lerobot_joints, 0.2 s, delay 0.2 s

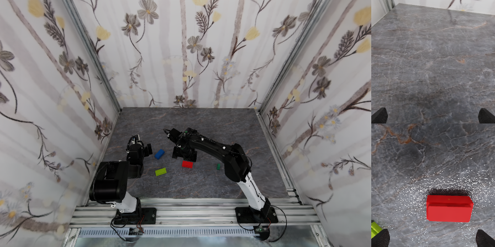R joints 52 131 117 -73 0 62, 282 60 72, 2 4 -100, -17 -98 -4, 89. L joints 2 90 21 42 -9 -7, 379 335 67, 88 16 -45, 19 -98 3, 95. Camera -125 67 899, 63 -2 -77, -1 -100 1
{"right_j1.pos": 51.8, "right_j2.pos": 131.1, "right_j3.pos": 117.3, "right_j4.pos": -72.8, "right_j5.pos": 0.0, "right_j6.pos": 61.6, "right_grip.pos": 93, "left_j1.pos": 1.8, "left_j2.pos": 90.4, "left_j3.pos": 21.2, "left_j4.pos": 42.4, "left_j5.pos": -9.0, "left_j6.pos": -6.7, "left_grip.pos": 100}

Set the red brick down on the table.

{"right_j1.pos": 52.1, "right_j2.pos": 132.2, "right_j3.pos": 117.6, "right_j4.pos": -75.2, "right_j5.pos": 0.0, "right_j6.pos": 61.9, "right_grip.pos": 93, "left_j1.pos": 1.8, "left_j2.pos": 90.4, "left_j3.pos": 21.2, "left_j4.pos": 42.4, "left_j5.pos": -9.0, "left_j6.pos": -6.7, "left_grip.pos": 100}
